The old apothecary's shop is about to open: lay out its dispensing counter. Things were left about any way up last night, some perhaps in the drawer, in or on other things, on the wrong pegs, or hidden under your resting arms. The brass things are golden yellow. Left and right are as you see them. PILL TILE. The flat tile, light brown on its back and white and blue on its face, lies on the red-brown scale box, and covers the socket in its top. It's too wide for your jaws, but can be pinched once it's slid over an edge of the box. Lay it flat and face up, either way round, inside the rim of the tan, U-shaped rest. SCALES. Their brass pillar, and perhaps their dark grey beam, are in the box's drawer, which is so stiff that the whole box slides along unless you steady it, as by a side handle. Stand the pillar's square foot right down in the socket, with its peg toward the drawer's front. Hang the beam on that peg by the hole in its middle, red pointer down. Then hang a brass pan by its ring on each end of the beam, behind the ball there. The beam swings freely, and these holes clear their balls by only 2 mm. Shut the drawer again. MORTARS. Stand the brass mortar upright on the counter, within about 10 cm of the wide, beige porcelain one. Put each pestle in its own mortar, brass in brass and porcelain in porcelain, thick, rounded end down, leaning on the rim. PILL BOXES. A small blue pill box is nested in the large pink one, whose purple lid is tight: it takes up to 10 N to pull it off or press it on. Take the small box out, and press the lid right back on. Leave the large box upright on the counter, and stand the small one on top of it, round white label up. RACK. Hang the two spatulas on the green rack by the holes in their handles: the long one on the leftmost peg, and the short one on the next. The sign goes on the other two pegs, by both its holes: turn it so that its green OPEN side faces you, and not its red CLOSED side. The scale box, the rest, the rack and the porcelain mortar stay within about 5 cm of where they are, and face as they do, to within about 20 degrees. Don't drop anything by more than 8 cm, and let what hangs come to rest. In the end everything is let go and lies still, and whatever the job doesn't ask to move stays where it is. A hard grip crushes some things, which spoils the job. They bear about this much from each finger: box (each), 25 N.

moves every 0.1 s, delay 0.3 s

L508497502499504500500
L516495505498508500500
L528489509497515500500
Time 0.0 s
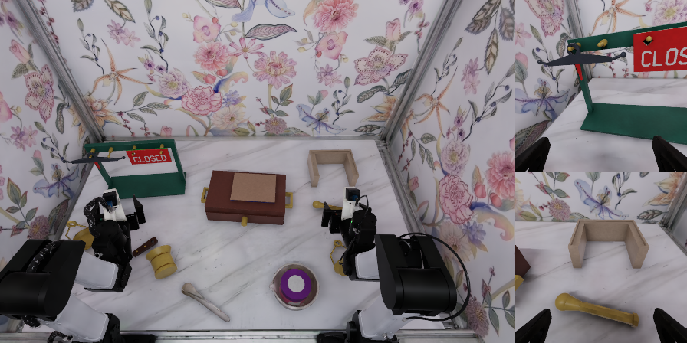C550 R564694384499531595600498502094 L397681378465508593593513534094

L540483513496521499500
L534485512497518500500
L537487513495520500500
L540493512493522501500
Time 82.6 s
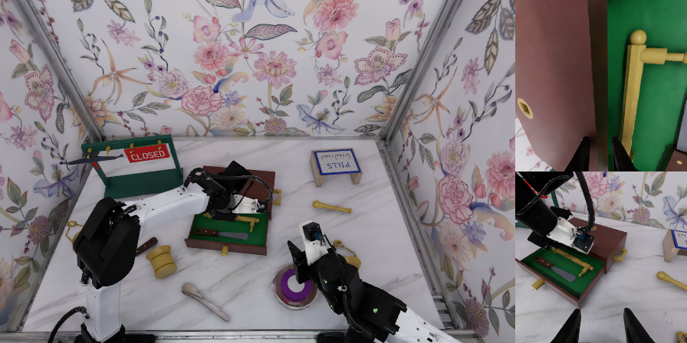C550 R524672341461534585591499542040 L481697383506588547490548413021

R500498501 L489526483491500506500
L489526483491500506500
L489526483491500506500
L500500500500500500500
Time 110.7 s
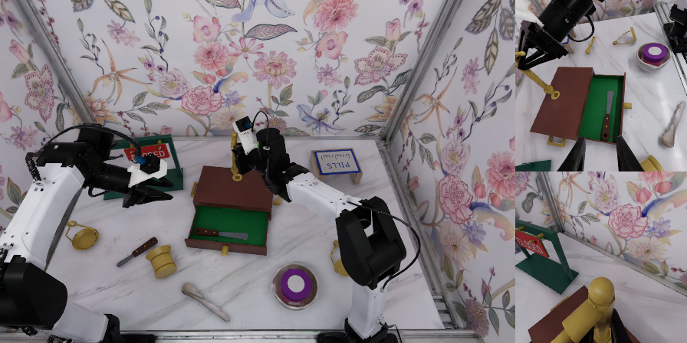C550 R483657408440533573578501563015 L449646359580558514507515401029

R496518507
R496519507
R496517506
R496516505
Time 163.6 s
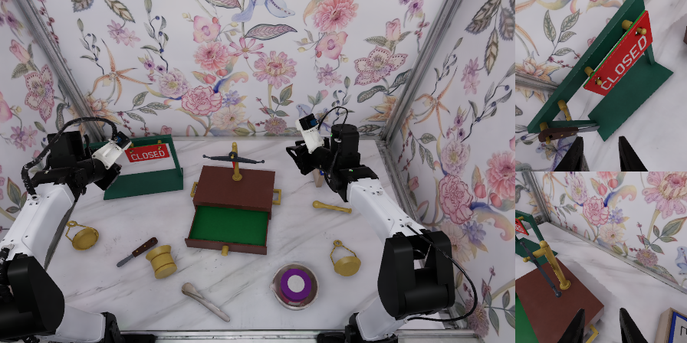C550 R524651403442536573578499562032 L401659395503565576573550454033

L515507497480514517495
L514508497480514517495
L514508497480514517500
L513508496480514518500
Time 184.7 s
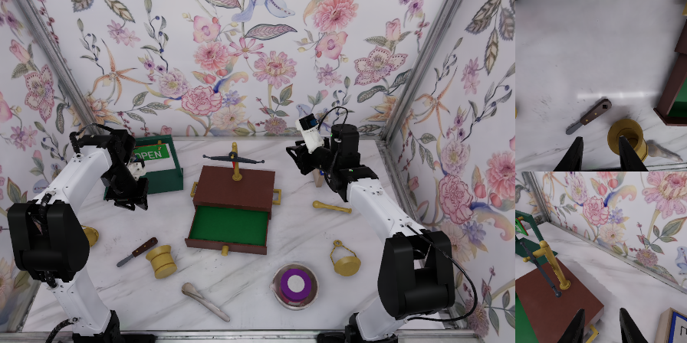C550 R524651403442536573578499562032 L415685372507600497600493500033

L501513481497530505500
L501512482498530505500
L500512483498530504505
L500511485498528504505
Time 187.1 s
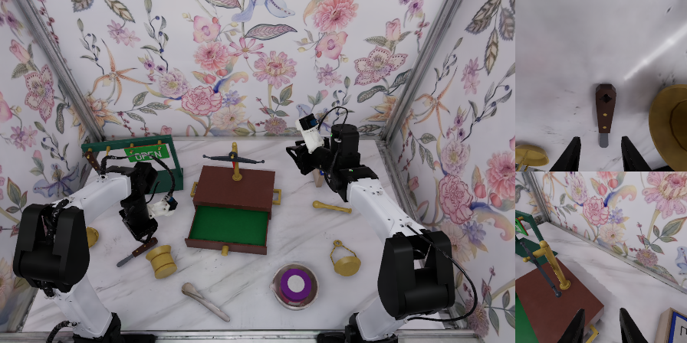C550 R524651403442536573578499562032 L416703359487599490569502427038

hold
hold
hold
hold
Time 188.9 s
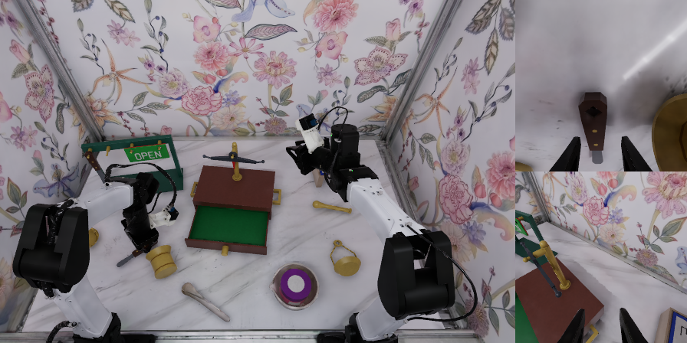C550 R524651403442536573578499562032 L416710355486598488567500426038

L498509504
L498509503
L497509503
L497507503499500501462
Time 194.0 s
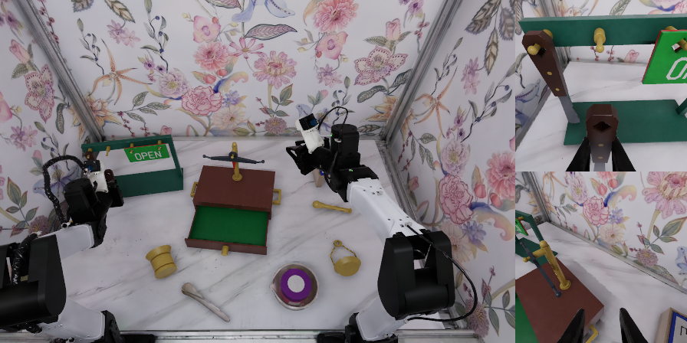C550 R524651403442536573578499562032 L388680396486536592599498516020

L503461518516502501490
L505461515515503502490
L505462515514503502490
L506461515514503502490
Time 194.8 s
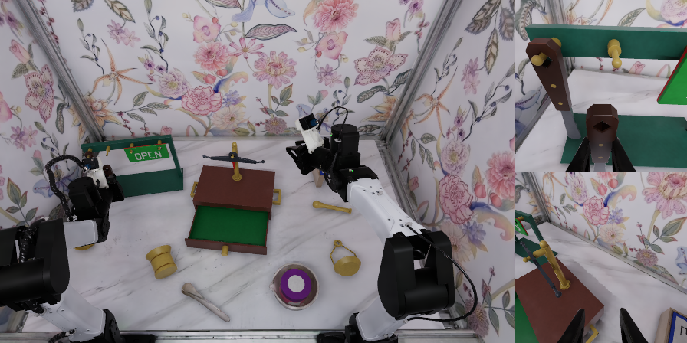C550 R524651403442536573578499562032 L385681401482530594598495520020

L506462509513503502490
L506462509513503502490
L506463509512503502490
L506463509512503502490
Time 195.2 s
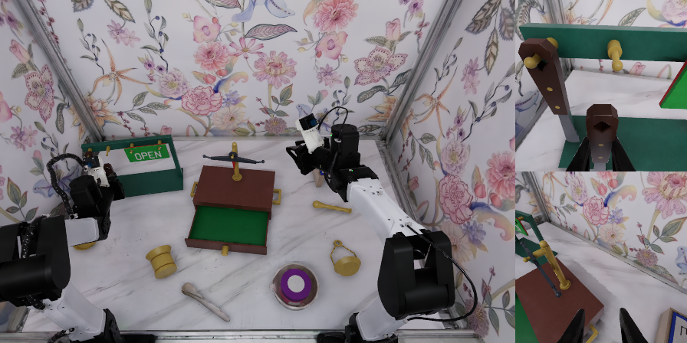C550 R524651403442536573578499562032 L385681402482530594598495520020

L506466508511503501490
L504473504509502501490
L503481501506502501490
L503487500504502500490
L502492500
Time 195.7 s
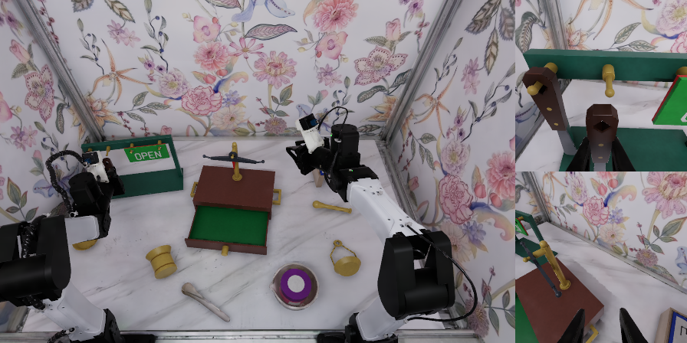C550 R524651403442536573578499562032 L386677404483525595598495519020

L502498500
hold
hold
hold
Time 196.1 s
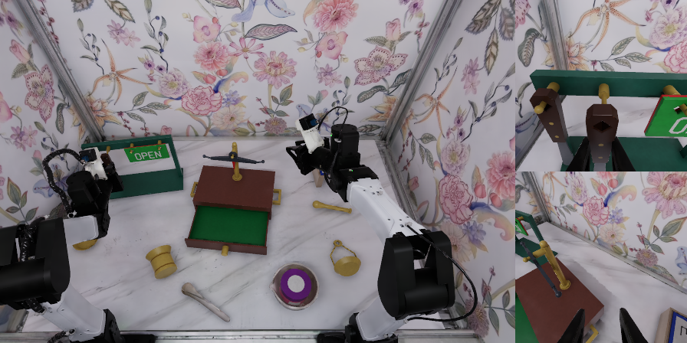C550 R524651403442536573578499562032 L386672405484519597598495518020

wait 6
L500501501
L500501502499499501490
L500501503
L500503504
L498505504
L497506505
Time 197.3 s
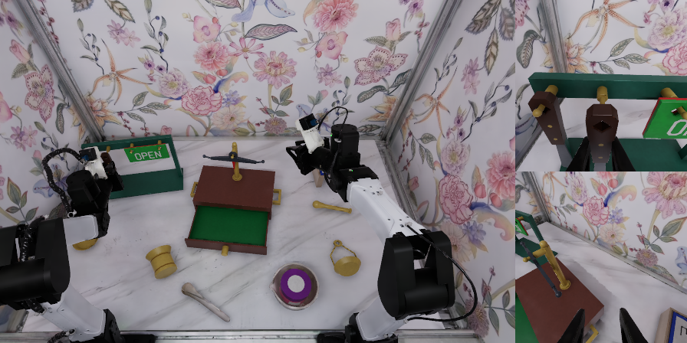C550 R524651403442536573578499562032 L387671405484518597598494517020

L497505506
L497506507
L497506508
L497506509
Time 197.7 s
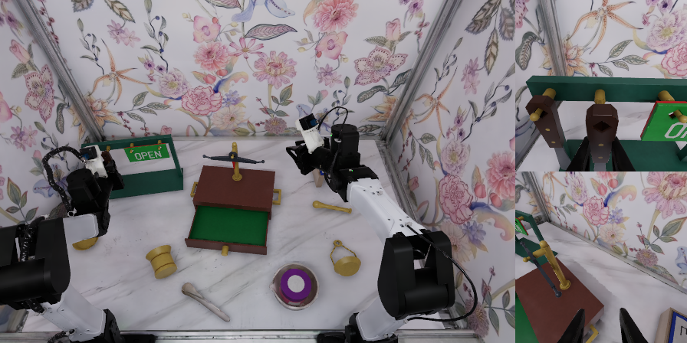C550 R524651403442536573578499562032 L387671406485518597598494516020

L497508510
L497509511
L497511511
L497513511
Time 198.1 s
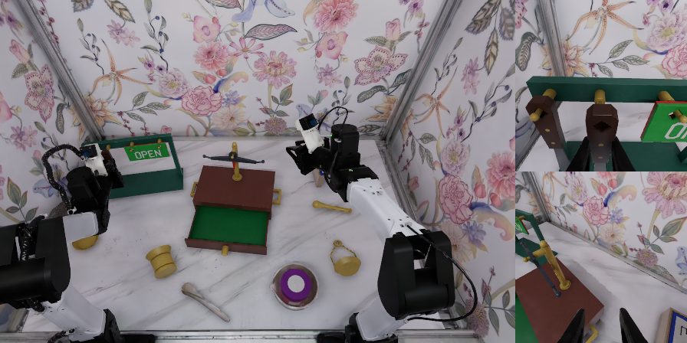C550 R524651403442536573578499562032 L387670407485518597599494516020

L497514508
L498514506
L498515504
L498515504497499500490
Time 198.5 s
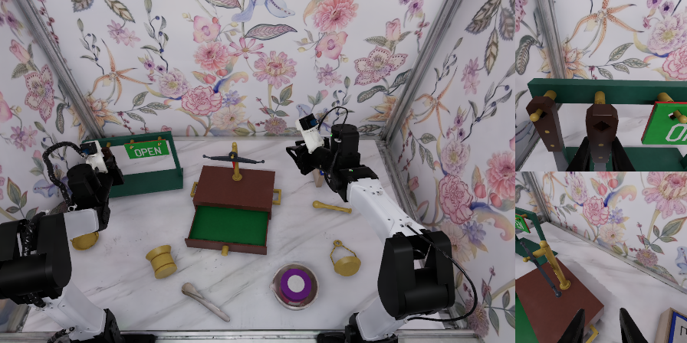C550 R524651403442536573578499562032 L386669409485517597599494516020

L498515504497499500490
L498515504497499500490
L498515502497499500490
L499513500497499500490
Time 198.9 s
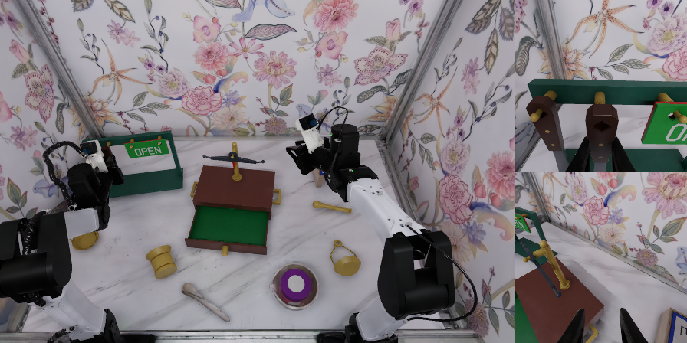C550 R524651403442536573578499562032 L386669410485517597599494516020

L500504499
L500498499
L500498499
L500498499
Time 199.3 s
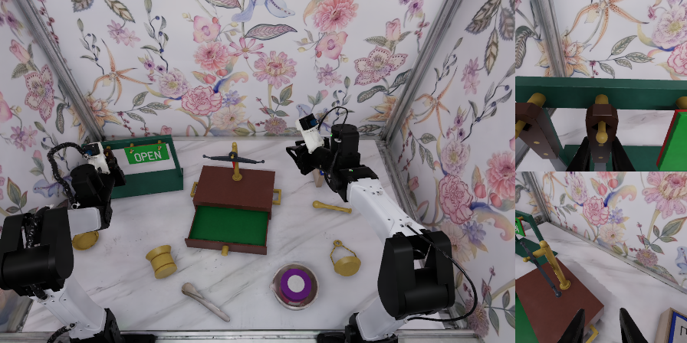C550 R524651403442536573578499562032 L386673411484520597598495517020

L500499499
L500499499
L500499499
L500498499
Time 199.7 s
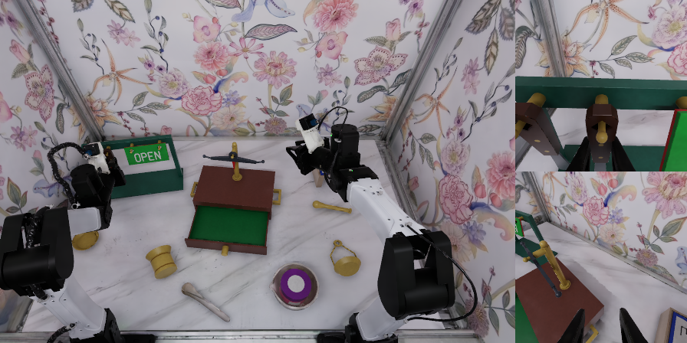C550 R524651403442536573578499562032 L386673411484520597598495517020

hold
hold
hold
hold
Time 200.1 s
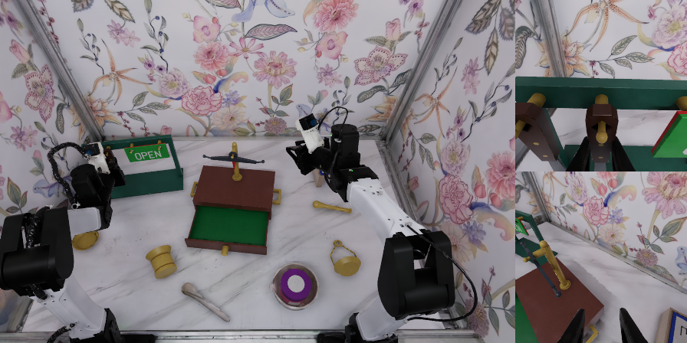C550 R524651403442536573578499562032 L386673411484520597598495517020

hold
hold
hold
hold
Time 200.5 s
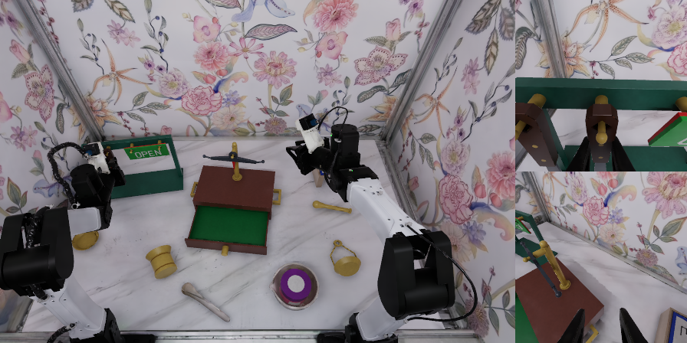C550 R524651403442536573578499562032 L386673411484519597598495517020

hold
hold
hold
hold
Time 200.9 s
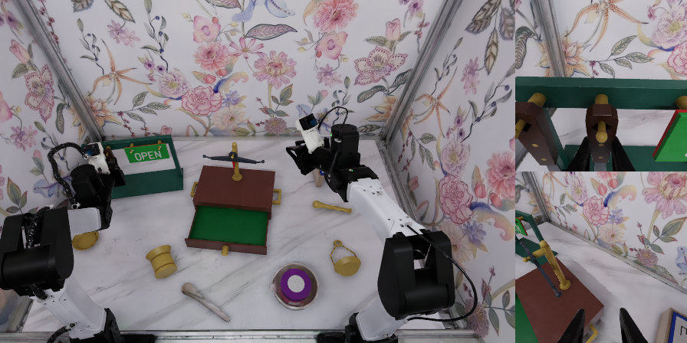C550 R524651403442536573578499562032 L386673411484519597598495517020

hold
hold
hold
hold
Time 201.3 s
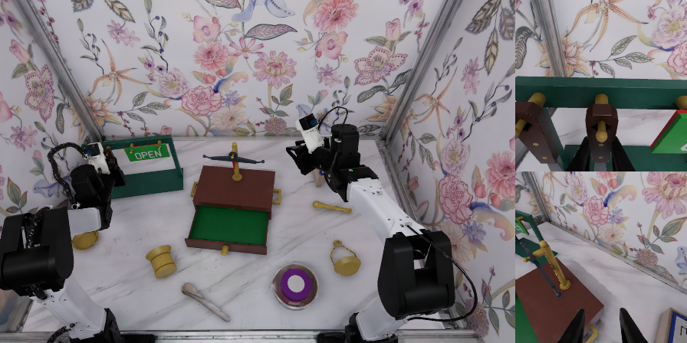C550 R524651403442536573578499562032 L386673411484519597598495517020

hold
hold
hold
hold
hold
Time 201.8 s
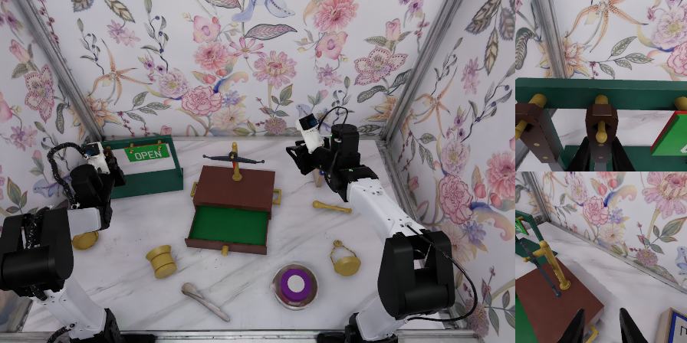C550 R524651403442536573578499562032 L386673411484519597598495517020

hold
hold
hold
hold
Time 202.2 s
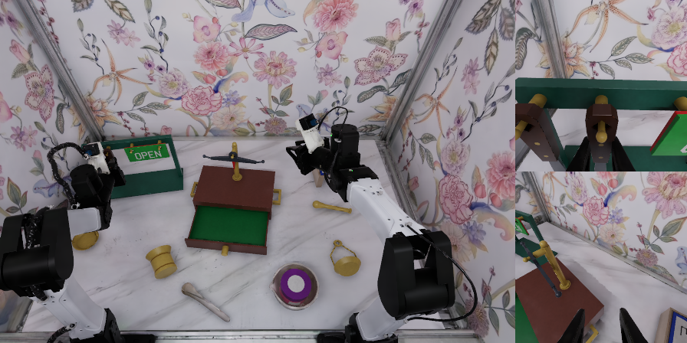C550 R524651403442536573578499562032 L386673411484519597598495517020

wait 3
R500507499499497499500 L500501500500500500518
R499514499498494497500 L500501500500500500518
R498527497496488495509 L502499488500500500515
R498539497494484492509 L504497476
R497546496493481491512 L508495464
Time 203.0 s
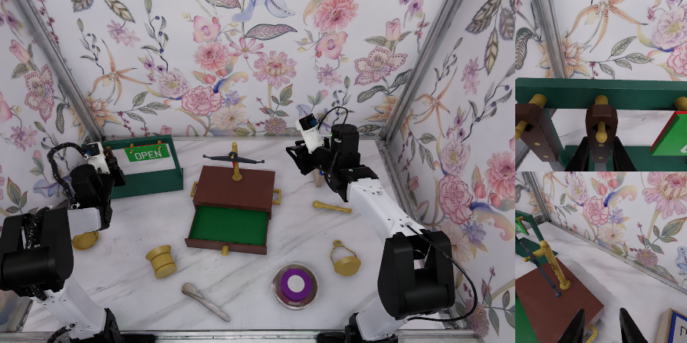C550 R524651403442536573578499562032 L386673411484519597598495517021

R496545494494479490507 L509493460500501500500
R495532493496482493500 L508497469
R495527492497483494507 L511505470498502500493
R495525492496483494507 L515512468496503500493
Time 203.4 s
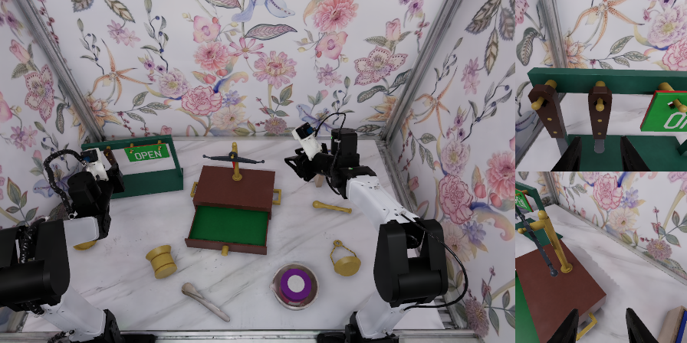C550 R524661403437544564571497571044 L387672404484519597598495517036

R496528493496483494500 L520517462495504500500
R497524493496487495500 L517512473496504500500
R498527491495487496508 L520511477496504500500
R497527491494486495508 L525514477495505500500
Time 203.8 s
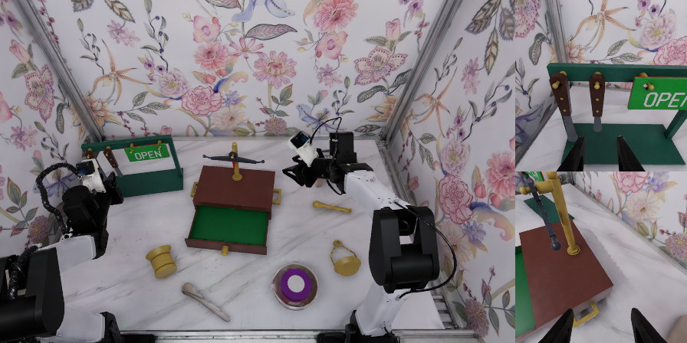C550 R523670402432551552558494581053 L390669392484516597598495517030

R497530492494484495500 L531518470493505500500
R498526491494487496500 L522516478494503500500
R499528488493487496507 L521516480494502500493
R498528488493486496507 L523521480492502500493
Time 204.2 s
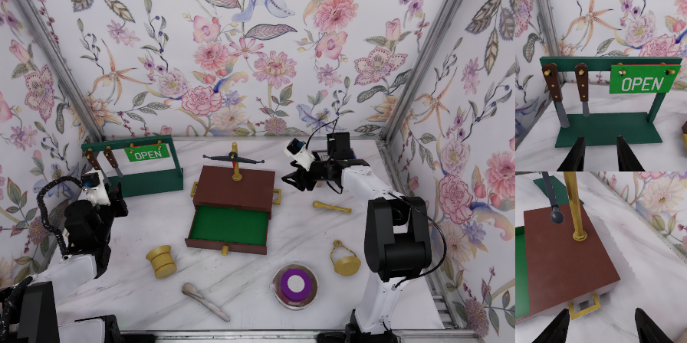C550 R522678401430556543548492588060 L397669383489516598599496512030

R498531490492485496500 L531522474492503500500
R498527489492488497500 L521518481493501499500
R499526486492488497507 L519519482492500499500
R498525485492488497507 L522523481491500500500
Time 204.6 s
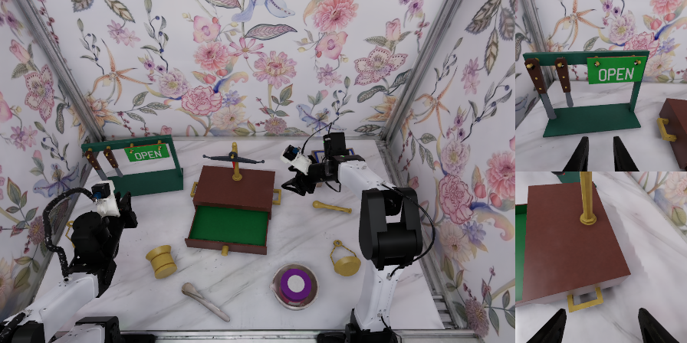C550 R522686401429563532535491593066 L409669374497515599600497504023

R498527487492487496500 L530524477491501500500
R498524487492489498500 L520521482492500500500
R498520486492492499500 L516521484491498501495
R499515486492494499500 L518522483491497501495
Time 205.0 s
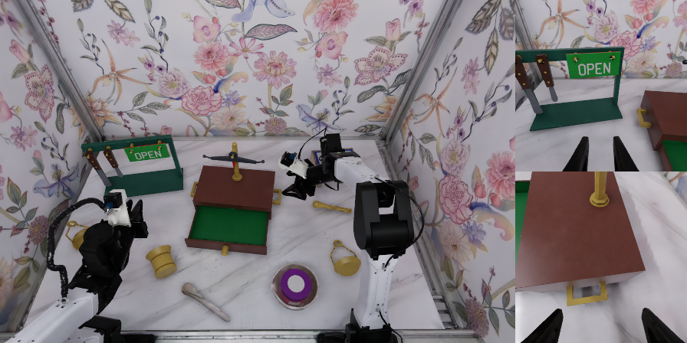C550 R522693401430568523524492597073 L419669367503515599600497498023

R498512488493494499500 L529522478492500502500
R498510490493496500500 L518521484492498502500
R499512489492497500500 L514521485493496502500
R499512488492497500500 L516520485493496503500
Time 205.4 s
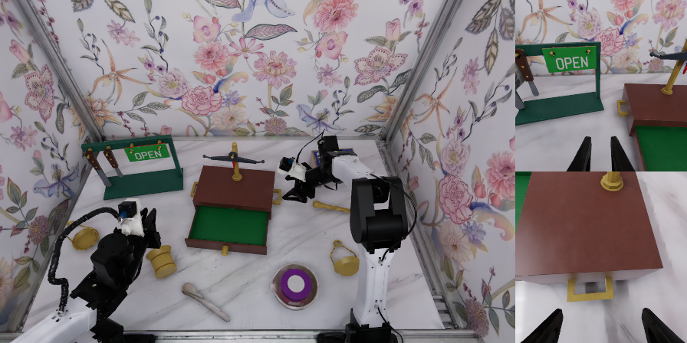C550 R522697400431570517517493598073 L430671361509517598600496492019

R499512489492497500500 L528519480494499503500
R499511490493497500500 L517516486495497503500
R499510490493498500500 L516515489495496503500
R499510490492498500500 L519512489496496502500
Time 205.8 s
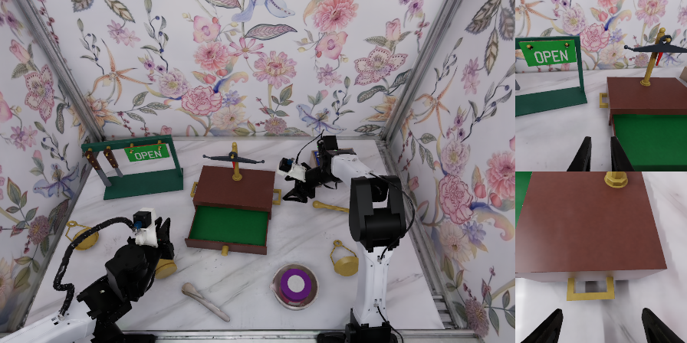C550 R522698400431571515514493599073 L439672356513518598599495488019

R499510490492498500500 L530511485497498502500
R499510490492499500500 L522506490498497501500
R499510489492499500500 L521503493499496499493
R499509489492499500500 L524503492500497498493
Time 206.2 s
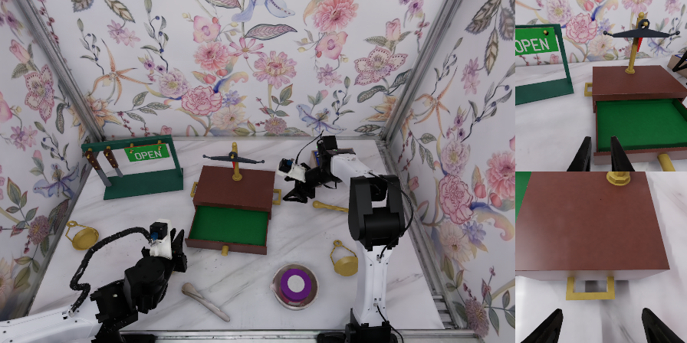C550 R522699400431571514512493599073 L450677349518523596598497483019

R499509489492499500500 L534505489500499499500
R499509489493499500500 L526504492
R499508490494499500500 L525508495500498499500
R499505492496499500500 L527509496500498498500
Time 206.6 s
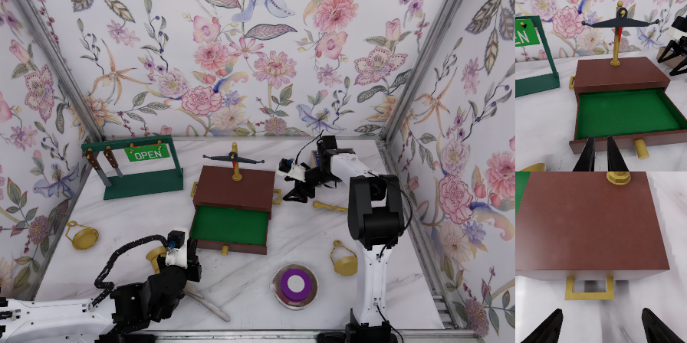C550 R522699400431571513512493599073 L460680345520525595598498479012

R499503495497500500500 L536515494499500499500
R499501497 L528512496
R499501498 L525516502500499499494
L525522506501499499494
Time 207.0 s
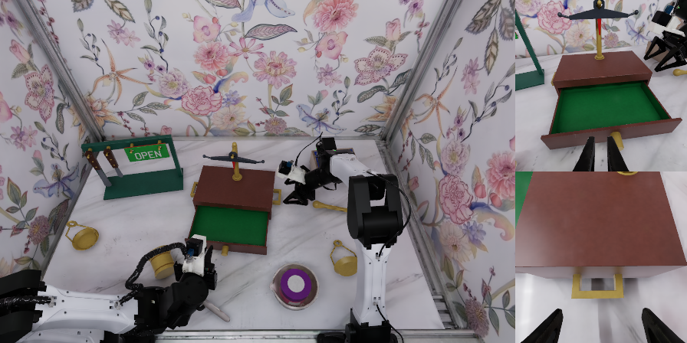C550 R522701398431572510512498599073 L468683342522526594597499477012

L530530508500500500500
L524522506
L523517506500501498496
L522516507
